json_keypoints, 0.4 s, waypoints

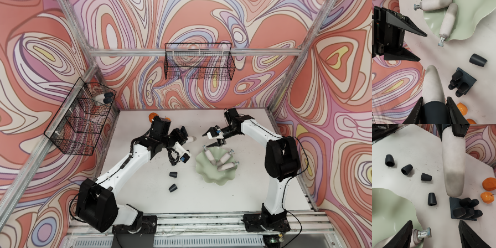R 361 -48 161, -10 86 -50, 90 30 33, 60. L 331 74 215, 46 -62 -64, -29 58 -76, 31. Camera -119 65 896, 63 0 -78, -1 -100 -1
{"right": {"points": [373.6, -151.0, 221.1, 325.5, -59.7, 148.2, 396.7, -35.9, 174.3]}, "left": {"points": [276.6, 148.0, 291.8, 324.0, 88.4, 195.7, 338.6, 59.1, 234.4]}}

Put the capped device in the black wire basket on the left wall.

{"right": {"points": [324.9, -154.1, 269.4, 284.0, -104.9, 160.2, 363.1, -92.0, 166.0]}, "left": {"points": [240.4, 213.8, 355.4, 315.9, 173.2, 270.8, 329.4, 172.4, 285.6]}}
